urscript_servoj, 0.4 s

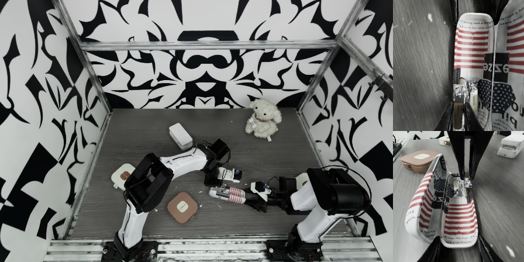R joints -2 100 10 34 -65 -52, 207 -156 16, 25 90 -35, 96 -27 -1, 43. L joints -46 117 84 -42 18 53, 255 -44 42, -9 -37 -93, -98 22 1, 11. Camera -122 67 885, 63 -1 -78, -1 -100 1
servoj([-0.0265, 1.7409, 0.1688, 0.5956, -1.1351, -0.9089]) # right
rq_move(132) # right
servoj([-0.7996, 2.0484, 1.4664, -0.7374, 0.3150, 0.9195]) # left
rq_move(224) # left

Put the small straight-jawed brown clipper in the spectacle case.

servoj([-0.0265, 1.7409, 0.1688, 0.5953, -1.1351, -0.9078]) # right
rq_move(255) # right
servoj([-0.8137, 2.0154, 1.4030, -0.6864, 0.3542, 0.9331]) # left
rq_move(255) # left
